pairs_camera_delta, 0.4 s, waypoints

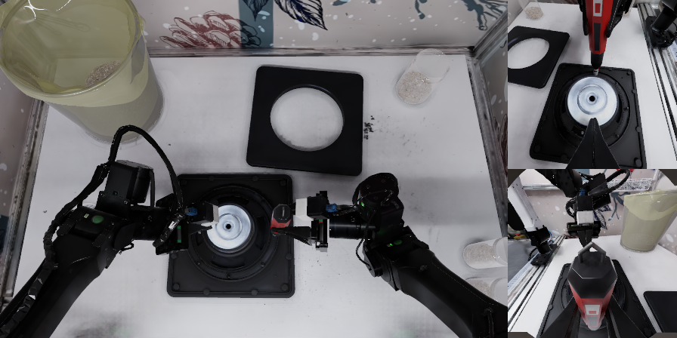R 48 96 687, -98 0 20, 7 -93 35, 32. L -96 113 717, 74 16 65, 9 94 -33, 0. Camera 848, -1 -31 -95

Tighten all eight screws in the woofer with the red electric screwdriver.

R: position x=-7 y=+18 z=-49 rotation rx=+0.9 ry=-0.4 rz=-0.4 grip=-32 | L: position x=+0 y=+0 z=+0 rotation rx=+0.0 ry=+0.1 rz=+0.0
